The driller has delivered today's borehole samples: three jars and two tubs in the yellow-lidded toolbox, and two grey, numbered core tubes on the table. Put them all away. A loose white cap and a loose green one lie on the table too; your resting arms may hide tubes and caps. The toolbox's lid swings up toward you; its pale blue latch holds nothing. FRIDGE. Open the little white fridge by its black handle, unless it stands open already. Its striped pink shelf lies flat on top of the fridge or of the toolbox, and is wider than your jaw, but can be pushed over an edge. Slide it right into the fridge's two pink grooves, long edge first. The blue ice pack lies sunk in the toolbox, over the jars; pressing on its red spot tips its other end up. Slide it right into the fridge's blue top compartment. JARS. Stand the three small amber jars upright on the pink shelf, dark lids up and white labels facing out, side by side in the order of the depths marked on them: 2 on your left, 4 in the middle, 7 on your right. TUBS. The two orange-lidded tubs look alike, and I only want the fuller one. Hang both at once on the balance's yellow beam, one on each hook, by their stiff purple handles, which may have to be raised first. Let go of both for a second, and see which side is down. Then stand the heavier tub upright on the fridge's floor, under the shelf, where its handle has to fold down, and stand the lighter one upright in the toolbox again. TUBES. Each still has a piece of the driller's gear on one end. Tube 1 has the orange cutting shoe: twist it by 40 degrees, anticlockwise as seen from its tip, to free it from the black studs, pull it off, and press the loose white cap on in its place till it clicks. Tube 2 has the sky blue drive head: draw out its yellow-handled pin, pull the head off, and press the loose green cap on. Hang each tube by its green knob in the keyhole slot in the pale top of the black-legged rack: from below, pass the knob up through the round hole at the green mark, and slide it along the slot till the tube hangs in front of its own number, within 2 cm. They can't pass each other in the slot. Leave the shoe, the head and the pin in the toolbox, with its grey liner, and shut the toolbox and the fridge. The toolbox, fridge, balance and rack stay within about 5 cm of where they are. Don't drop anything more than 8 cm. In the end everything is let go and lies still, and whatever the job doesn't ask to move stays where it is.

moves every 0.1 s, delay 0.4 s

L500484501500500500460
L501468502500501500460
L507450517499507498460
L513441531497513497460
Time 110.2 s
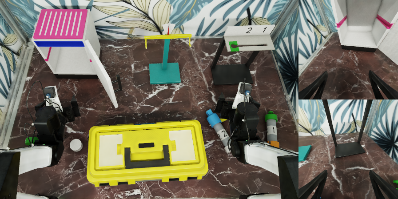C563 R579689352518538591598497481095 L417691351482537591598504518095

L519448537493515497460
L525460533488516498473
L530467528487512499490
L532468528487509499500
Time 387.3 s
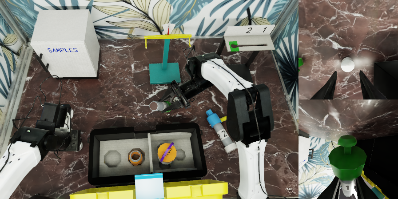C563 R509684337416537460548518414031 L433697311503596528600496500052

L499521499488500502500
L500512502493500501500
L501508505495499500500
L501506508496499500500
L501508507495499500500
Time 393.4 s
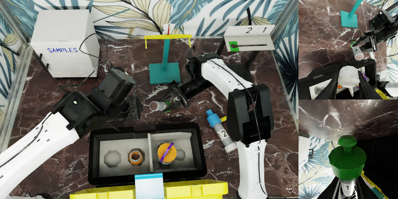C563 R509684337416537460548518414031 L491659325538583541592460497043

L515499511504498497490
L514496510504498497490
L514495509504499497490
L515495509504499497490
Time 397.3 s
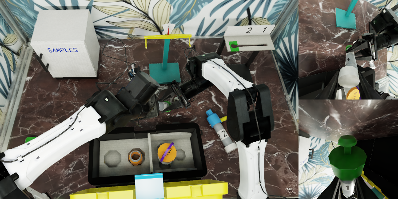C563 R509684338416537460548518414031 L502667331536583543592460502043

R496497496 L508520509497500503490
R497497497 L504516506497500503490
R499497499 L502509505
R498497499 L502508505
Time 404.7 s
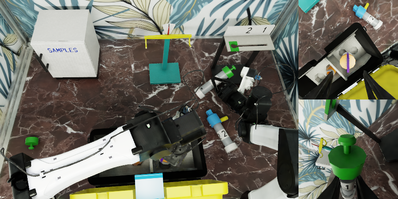C563 R560678364451520585556582513031 L515664298520595522583496444069

R512494500514509468490
R508493499513508468490
R508494499512508468490
R509497499511508468490
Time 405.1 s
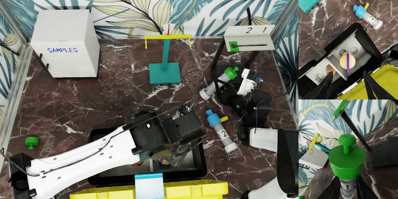C563 R564681364462522590576563517031 L515664298520595522583496444069

R510498499510509468490
R511498499510509468490
R515495512510509473490
R519493523510509479490
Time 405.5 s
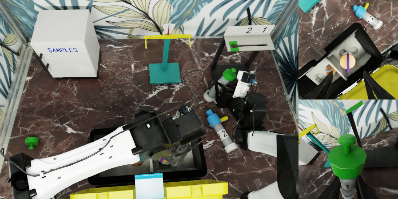C563 R565682362472526592591538517031 L515664298520595522583496444069

R518491525510508485490
R516490527509507491490
R514487524509506494490
R512485525510506496490
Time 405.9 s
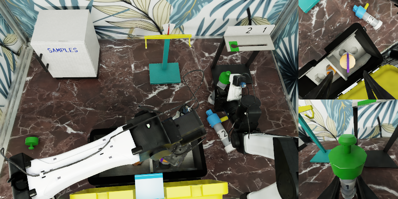C563 R566686362483530594598512514031 L515664298520595522583496444069

R512487521509505497490
R513490518508505498490
R513489517508505498490
R512488517509505498490
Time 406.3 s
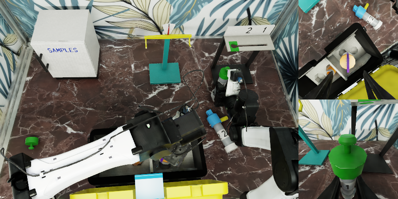C563 R568686368487530595599503512031 L515664298520595522583496444069

R510488517509505498490
R511489517508505498490
R511488515509505498490
R510487512509504498490
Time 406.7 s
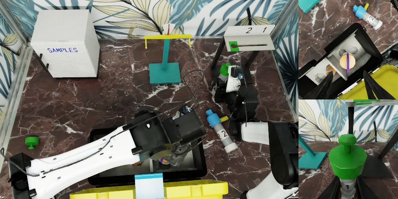C563 R569686371489529595599503511031 L515664298520595522583496444069

R510489509508504498490
R509488509508504498490
R508488509508504498490
R508488509508504499490
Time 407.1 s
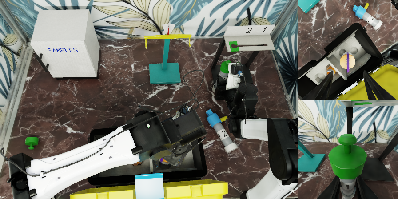C563 R570687374490529595599502510031 L515664298520595522583496444069

R507487508508503499490
R505485506508502499490
R503484505508501499490
R501487504507501500490
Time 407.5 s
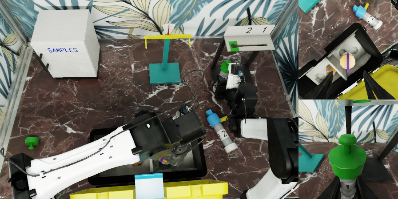C563 R571687374491529595600502509031 L515664298520595522583496444069

R500492502504500500490
R500497501
R499500500
hold
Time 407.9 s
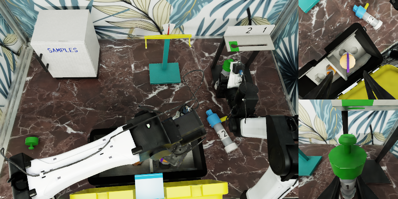C563 R572685376493525597600500507031 L515664298520595522583496444069

hold
R499502499
R499502499
R499502499
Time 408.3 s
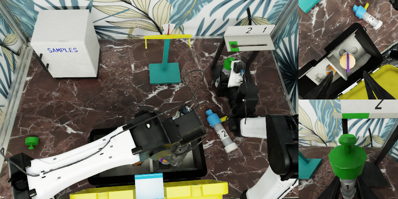C563 R572683376494522597600500506031 L515664298520595522583496444069

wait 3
R501502505 L500504500500500501466
R502502511500501500490 L500508500499500502466
R503502517 L500513499499500504482
R503504518501501500490 L500517500498500505500
R503503517 L499516499498500505500
R503502517501501500490 L498513500499500504500
R503498516 L498514500499500504500
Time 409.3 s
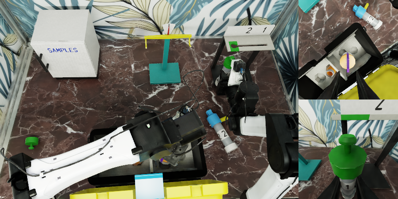C563 R573683378494521598600500506031 L515664298520595522583496444036

R503497514502500500490 L498516500498500505500
R502499511 L498519500498500505500
R502502507 L497518500498500505500
R501502504 L497517500498500505500
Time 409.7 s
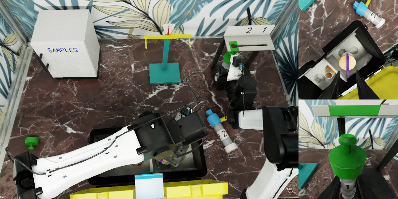C563 R573684384494520598600500506031 L515666298518596521583497444036

R500503502 L497518500498500505500
R500503501 L497520500498500506500
R500503501 L496521499498500506500
R500503501 L496518499498500505500
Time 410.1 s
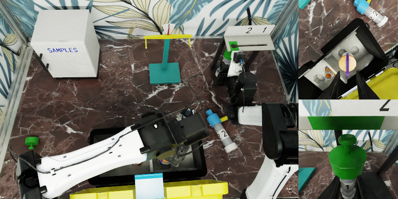C563 R574682388495517598600500505031 L516668298516597521583498444036

R500503501 L496515499498500504500
R500503500 L497513500499500504500
R500503500 L497512500499500503500
R499502500 L497512500499500503500
